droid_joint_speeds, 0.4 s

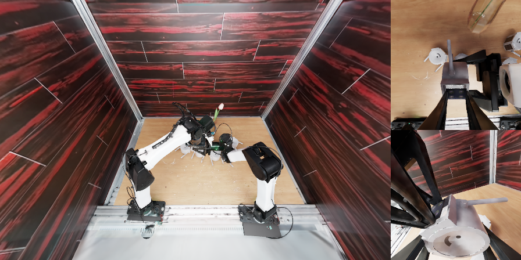R joints 28 118 53 65 -61 17, 330 45 158, 0 100 -1, 96 -1 -28, 72. L joints -46 108 109 -77 -14 -44, 311 47 212, 34 0 -94, 0 -100 0, 32. Camera -58 26 795, 63 4 -78, 5 -100 -1

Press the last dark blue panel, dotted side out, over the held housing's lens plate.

[0.00, 0.00, 0.01, 0.00, 0.00, 0.00, 0.67, 0.00, 0.00, 0.00, 0.00, 0.00, 0.01, 0.77]
